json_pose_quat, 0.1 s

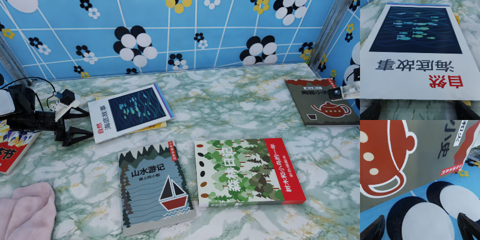R 489 -591 57, 51 -30 -80, 84 1 54, 93. L 492 286 13, 28 -80 -54, -95 -33 0, 93. Camera 21 3 542, 65 -2 -76, -7 -100 -3
{"right": {"position": [0.489, -0.591, 0.057], "rotation": [0.301, 0.698, 0.644, 0.091], "gripper": 0.093}, "left": {"position": [0.492, 0.286, 0.013], "rotation": [0.279, 0.713, -0.509, 0.393], "gripper": 0.093}}

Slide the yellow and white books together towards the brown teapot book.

{"left": {"position": [0.474, 0.247, -0.004], "rotation": [0.285, 0.732, -0.497, 0.369]}}
